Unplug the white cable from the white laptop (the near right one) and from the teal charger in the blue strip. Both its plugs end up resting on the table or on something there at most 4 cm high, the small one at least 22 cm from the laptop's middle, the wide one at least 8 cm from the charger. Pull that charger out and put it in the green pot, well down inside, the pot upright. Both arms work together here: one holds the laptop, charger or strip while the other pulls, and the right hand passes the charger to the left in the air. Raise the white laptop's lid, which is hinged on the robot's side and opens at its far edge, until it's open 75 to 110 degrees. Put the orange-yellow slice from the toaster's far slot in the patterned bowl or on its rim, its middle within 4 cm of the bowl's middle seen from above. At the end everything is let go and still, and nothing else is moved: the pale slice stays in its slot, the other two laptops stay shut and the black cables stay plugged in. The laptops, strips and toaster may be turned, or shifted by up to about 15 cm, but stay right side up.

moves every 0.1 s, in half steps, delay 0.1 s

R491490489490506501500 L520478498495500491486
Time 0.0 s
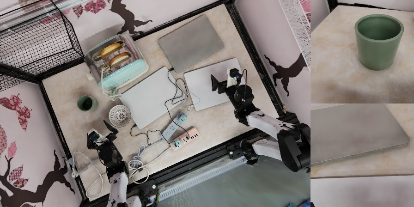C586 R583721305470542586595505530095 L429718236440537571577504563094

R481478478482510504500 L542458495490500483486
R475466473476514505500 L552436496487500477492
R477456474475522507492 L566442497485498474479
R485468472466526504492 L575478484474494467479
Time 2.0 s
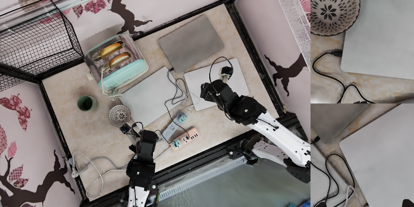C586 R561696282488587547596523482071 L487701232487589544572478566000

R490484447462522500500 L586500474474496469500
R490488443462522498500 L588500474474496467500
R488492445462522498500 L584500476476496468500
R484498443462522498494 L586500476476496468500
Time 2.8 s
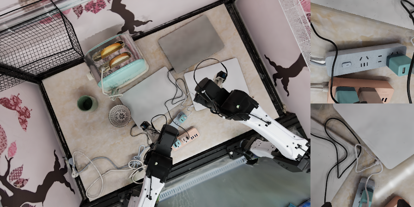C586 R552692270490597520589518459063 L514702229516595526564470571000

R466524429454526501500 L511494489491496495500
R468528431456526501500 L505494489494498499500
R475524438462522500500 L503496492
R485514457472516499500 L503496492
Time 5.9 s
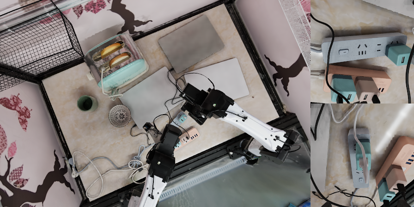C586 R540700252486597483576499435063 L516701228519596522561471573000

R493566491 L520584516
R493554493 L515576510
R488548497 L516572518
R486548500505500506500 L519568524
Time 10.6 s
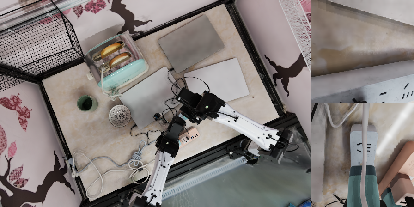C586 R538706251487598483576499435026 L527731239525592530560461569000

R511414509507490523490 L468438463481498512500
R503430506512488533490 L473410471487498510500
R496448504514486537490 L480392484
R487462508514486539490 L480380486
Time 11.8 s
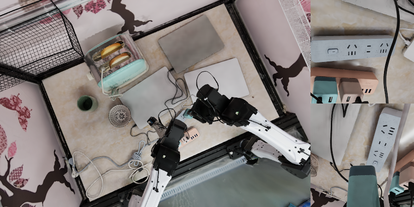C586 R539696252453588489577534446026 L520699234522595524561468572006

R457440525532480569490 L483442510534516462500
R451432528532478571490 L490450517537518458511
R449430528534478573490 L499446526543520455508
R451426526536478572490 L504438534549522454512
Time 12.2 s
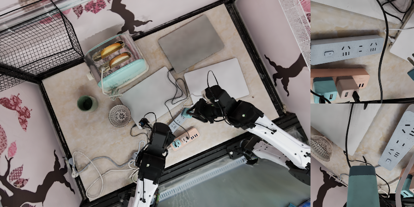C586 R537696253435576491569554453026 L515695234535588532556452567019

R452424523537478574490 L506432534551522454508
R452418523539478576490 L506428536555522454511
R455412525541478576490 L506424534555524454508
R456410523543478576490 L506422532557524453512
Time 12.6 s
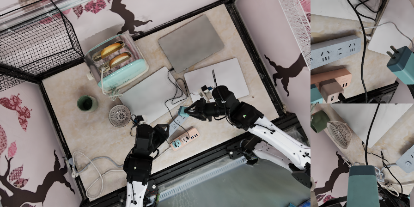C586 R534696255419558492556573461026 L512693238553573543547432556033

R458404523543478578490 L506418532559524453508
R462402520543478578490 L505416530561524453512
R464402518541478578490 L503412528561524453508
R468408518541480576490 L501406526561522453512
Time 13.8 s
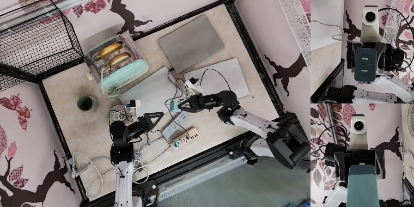C586 R524686259402496482499599488026 L508684252587516547510402516061

R504460502518498516490 L494466505520528498500
R504464502516498514490 L494470501516526498500
R502468502515500512490 L495472494514520498500
R500474504513500511490 L499472488514514498500
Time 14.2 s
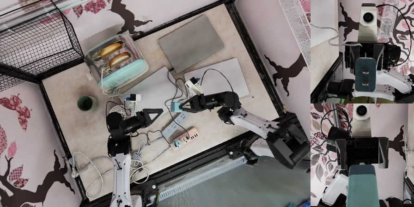C586 R525683259402493480495599491026 L507682255591514539510401511061

R500480504509500507490 L499472488514510498500
R498486504507500505490 L499472490514508500500
R498492504 L497472492512506501500
R498496502 L497474494512506501500
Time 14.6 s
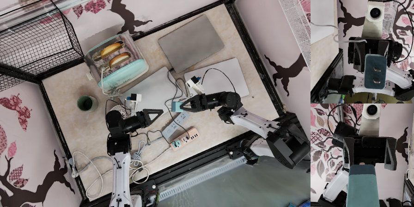C586 R525680259403490480490599496026 L507682254593513536510401509061

L498478496510504499500
L500484496506502499500
L502488496
L500490498
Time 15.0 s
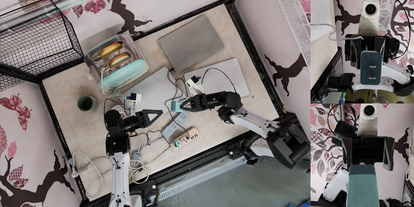C586 R525680259403490480490599496026 L507680253593511534510401506061

L500492498
L500492500
L500496500
hold
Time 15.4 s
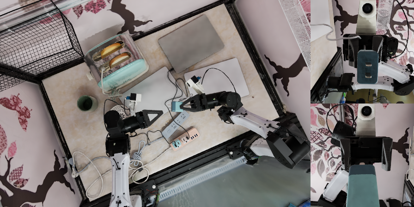C586 R525680259403490480490599496026 L507679253593511535510401505061

hold
hold
hold
hold
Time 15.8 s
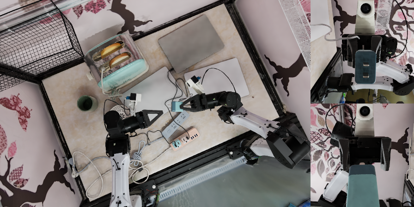C586 R525680259403490480491599496026 L507678253593511535510401505061

hold
hold
L527502507500496502500
L548500513
L548500515500494502500
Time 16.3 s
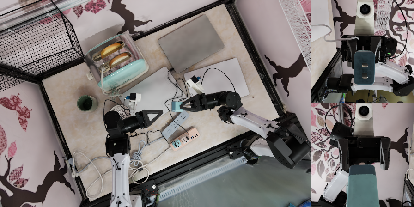C586 R525680259403490480491599496026 L508678254593511535510401505061

L548500519500494502500
L537504522500492502500
L535506522500492502500
L530510519500492500500
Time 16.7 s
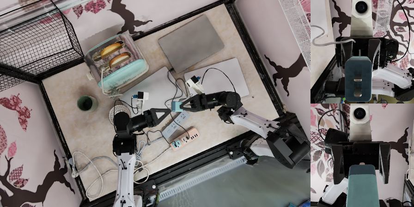C586 R525680259403490480491599496026 L516677255593511536511401504061

L526512519498494500500
L520516520496494500500
L520518520496496500500
L520522520
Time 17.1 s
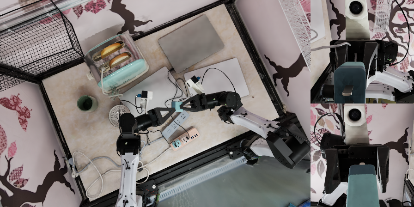C586 R525680259403490480491599496026 L519676256592511537510401503061

L521522522
L521522522
L516520520
L510516519
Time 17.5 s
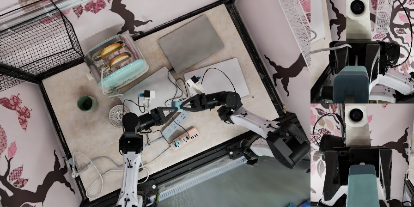C586 R525680259403490480491599496026 L522677257592511537510401504061

L506514517
L506516517
L506516515
L506516515
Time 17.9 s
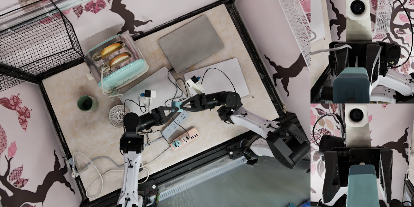C586 R525680259403490480491599496026 L522678257592511537510401504061

L506512513
L503504510
L500498504502498502460
L500496502502500500460
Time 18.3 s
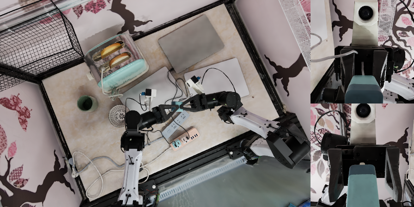C586 R525680259403490480491599496026 L523680259592512538511401505053

L500500500500500500460
L500500498500500500474
L500500498500500500474
L500500498500500500475
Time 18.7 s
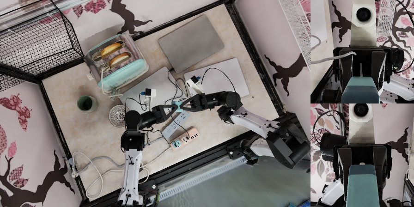C586 R525680259403490480491599496026 L523679259592512538511401505026

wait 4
R500500500500500500517
R500500500500500500517
R500500500500500500515
hold
hold
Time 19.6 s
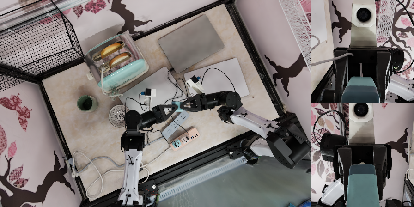C586 R525680259403490480491599496042 L522679259591512539511401505026

hold
R508500503
R515502504
R519502506
R516504500
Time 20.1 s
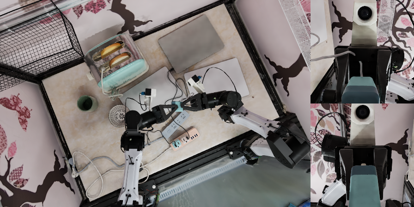C586 R526680260402490481490599497042 L522679259591512539511401505026

R516506496
R518508496
R522510498
R524510497494498497500
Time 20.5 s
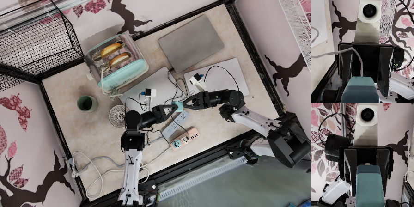C586 R528679262403489481489599499042 L522679259591512539511401505026

R517512494494498497500
R511510491494498497500
R507508489494496497500
R507508489494498497500
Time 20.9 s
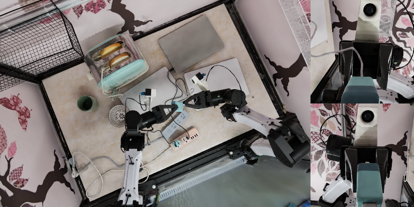C586 R529680262402489481489599499042 L522680259591512539511401505026

R507508489494498497500
R507508491494498497500
R505506491494498497500
R504502496
R502500496498498498460
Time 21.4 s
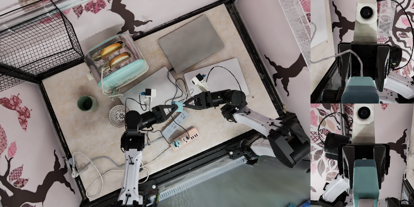C586 R530680261402490480490599497042 L522680259591512539511401505026

R502502500498500498460
R500502500498500498481
R500500502500500500489
R500500500500500500489
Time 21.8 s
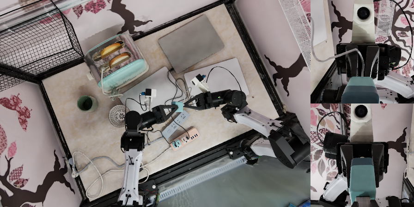C586 R530681261403490480491600496013 L523679259592512538511401504026

R500500500500500500489
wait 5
R516502500 L492502501
R532504500 L484500502
R546504499 L476500501
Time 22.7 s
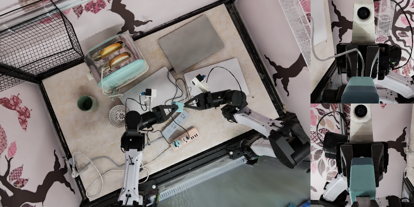C586 R531681261403491479491600495013 L523679259592512538511401505026

R555502502 L466496504
R557504508504502502490 L448494504502490502490
R560506515508504499490 L430492504502482500490
R543514523521502492490 L403492499502466502490
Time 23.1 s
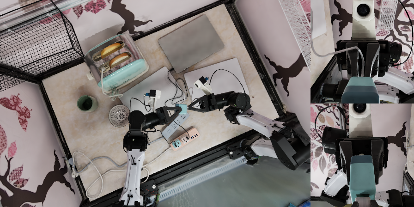C586 R535682258403491477492599493013 L527680256593513534511401506026

R528524533532502484490 L381492493502450504490
R511532545544502477490 L357498498502446514490
R474542523545492471490 L395502494498462522490
R463554508543486467490 L419518493494480533490
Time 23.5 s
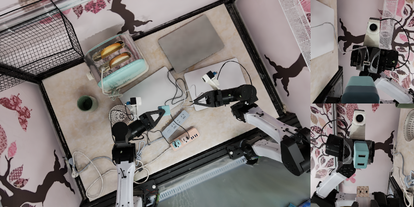C586 R540682265402500480498600509013 L509679254583515553513401509026

R468568504536488466490 L411534494488488538490
R478566498529492471490 L421530497490492535490
R478566500529492471490 L424532490490496537490
R474566505531492470490 L426544484486498540490
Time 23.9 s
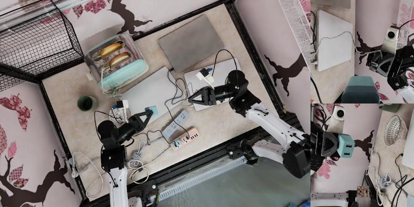C586 R535686266404516478509595529013 L496681253575529559527405514026

R475556509527492473490 L430542488486500536490
R475552509529492473490 L424546488484500538490
R475552509531492472490 L422552485482500538490
R475548509529492475490 L430546486484500534490
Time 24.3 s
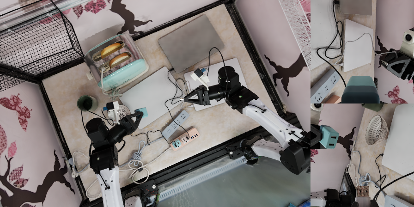C586 R532691268407530479519589542013 L485684252568545558542411519026

R475548509531490474490 L424544484482500536490
R473550513533492472490 L420544485482500538490
R475544511529492475490 L426538488484500534490
R473546511531492474490 L422540485484498536490
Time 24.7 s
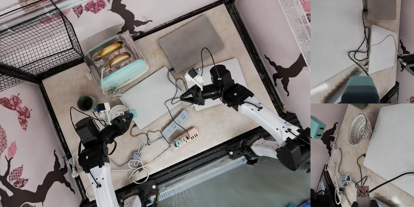C586 R528695270412543482527578556013 L473688250558559556556421525026

R473548513533490472490 L418542485482498538490
R476544515529492475490 L424536488484500534490
R474546515531492474490 L417538493484498536490
R476548515533492472490 L413540494482498538490
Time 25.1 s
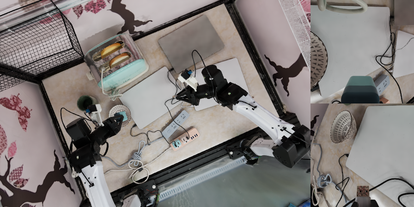C586 R525699272417555487533566568013 L462692248545571553568434531026

R476542515529492475490 L423536495484498534490
R474544515531490474490 L416536501484498536490
R474544519533490472490 L410538504482498538490
R476542515529492475490 L418534507484498534490
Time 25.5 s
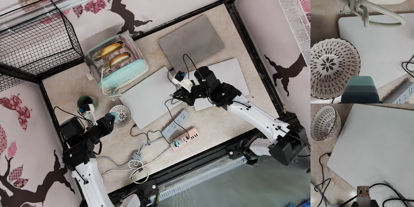C586 R522703274424565494537551578013 L452695248532581549578448535026

R476544515531492472490 L415536510482496536490
R476546517533492472490 L411536512482496538490
R476540517529492475490 L419532513484496534490
R474542519531492474490 L411534518484496536490
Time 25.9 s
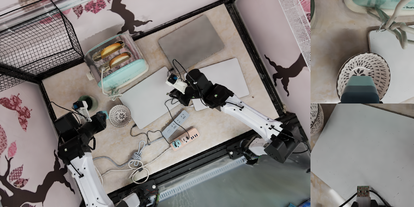C586 R518707276432573502539534585013 L441699250517588544585464539026

R474544519533492472490 L406536521482496538490
R476540517529492475490 L412530522486496536490
R476548517528492477490 L408532522484494538490
R476552519526494477490 L402532523484494540490
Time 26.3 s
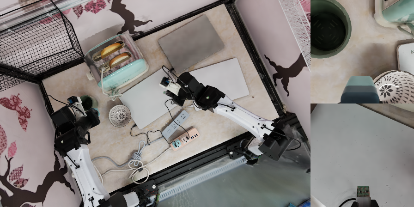C586 R515711278439579511539518590013 L430703253502592538589481542026

R478550517522494481490 L408528526486494538490
R472556515519494486490 L434522518491496527490
R470556516515494490490 L457516507494496517490
R468556516513496494490 L470508503497498510490
